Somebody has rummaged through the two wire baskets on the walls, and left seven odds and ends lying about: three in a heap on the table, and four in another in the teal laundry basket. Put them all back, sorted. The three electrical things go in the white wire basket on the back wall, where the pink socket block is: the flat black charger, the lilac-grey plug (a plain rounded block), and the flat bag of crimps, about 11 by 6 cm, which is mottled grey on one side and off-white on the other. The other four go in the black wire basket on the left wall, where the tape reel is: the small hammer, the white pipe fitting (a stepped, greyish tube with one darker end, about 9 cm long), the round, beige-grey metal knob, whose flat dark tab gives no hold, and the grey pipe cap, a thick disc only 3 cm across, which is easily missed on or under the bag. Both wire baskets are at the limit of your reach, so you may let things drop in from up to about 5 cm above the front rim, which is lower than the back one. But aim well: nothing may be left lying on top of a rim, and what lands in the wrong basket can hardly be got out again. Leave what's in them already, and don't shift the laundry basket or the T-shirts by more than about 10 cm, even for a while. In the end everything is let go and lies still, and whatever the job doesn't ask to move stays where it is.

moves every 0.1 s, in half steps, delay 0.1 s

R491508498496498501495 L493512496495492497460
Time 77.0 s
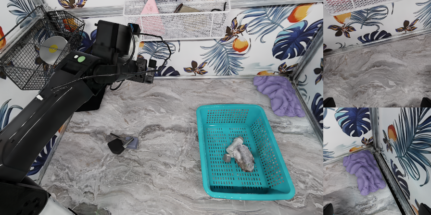C551 R625590343535555576589505455093 L475592368515559579596511473093

R482514495492496500495 L486526489488486495460
R475520493488496502500 L476544484481474491467
R468524491486494502500 L467556479474466489487
R467528487484494501500 L461566474469460488493
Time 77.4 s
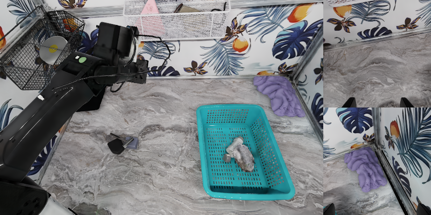C551 R622592342533558574590505457089 L473595366512564576598505480041

R466530483482494501500 L457574473466456489500
R461534482479494500500 L456580471463456488500
R458536479477494501500 L455582469463454488500
R458538477475494501500 L451580469464452490500
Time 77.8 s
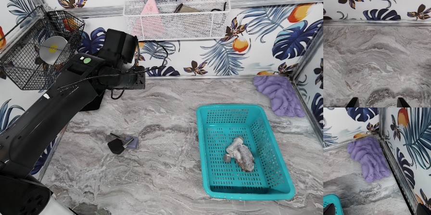C551 R616596341529565570592502460089 L470605363505574567600496498041

R460540477475494501500 L449578467464452490500
R462540476475494501500 L449578467464452490500
R460542477475494501500 L450578465462454491500
R460544477473494502500 L453578462461454489500
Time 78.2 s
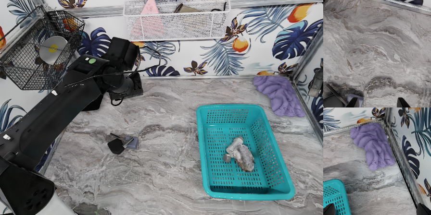C551 R609601339525572564593499464089 L463615359496584555598491520041

R460546477473494502500 L457578461461456487500
R451556475467494501500 L461572459463460488500
R441564471463492503500 L464566463466462489500
R441566470461492503500 L471558465470468490500
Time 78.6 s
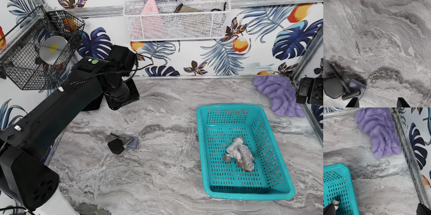C551 R601607337521580556596495471089 L458624356493591541591489540041

R442566465462494505500 L473556464470470490500
R441566463461494503500 L472556462468470491500
R442564465461496503500 L473554464471470492500
R439566464459494504500 L473554464469470493500
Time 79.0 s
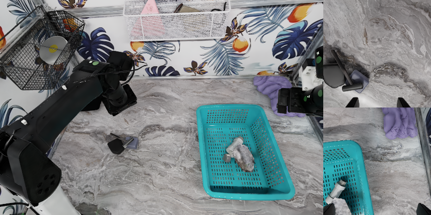C551 R590616334515589543598493480089 L455630354494595530584488554041

R441566461459496504500 L472554462469470493500
R445558462461496503500 L473550464469472493500
R443556463461496501500 L472552460469472493500
R445556462463496501500 L473548460469474493500
